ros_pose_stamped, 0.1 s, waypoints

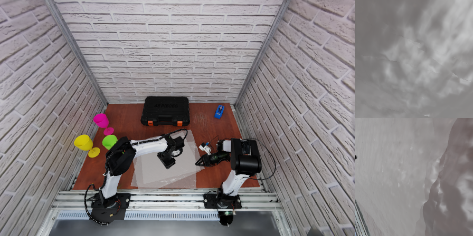R 201 -194 27, -10 82 -56, 21 -53 -82, 35. L 205 16 23, -8 10 -99, -78 -62 -1, 60. Camera -123 -50 891, 63 -1 -78, 0 -100 1
right_pose: {position: {x: 0.2006, y: -0.1940, z: 0.0272}, orientation: {x: -0.876, y: -0.117, z: -0.005, w: 0.468}}
right_gripper: {position: 0.0354}
left_pose: {position: {x: 0.2046, y: 0.0164, z: 0.0227}, orientation: {x: -0.898, y: 0.434, z: 0.057, w: 0.030}}
left_gripper: {position: 0.0602}

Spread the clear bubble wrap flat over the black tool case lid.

right_pose: {position: {x: 0.1958, y: -0.1860, z: 0.0261}, orientation: {x: -0.877, y: -0.116, z: -0.006, w: 0.465}}
right_gripper: {position: 0.0358}
left_pose: {position: {x: 0.2050, y: 0.0156, z: 0.0188}, orientation: {x: -0.899, y: 0.434, z: 0.054, w: 0.030}}
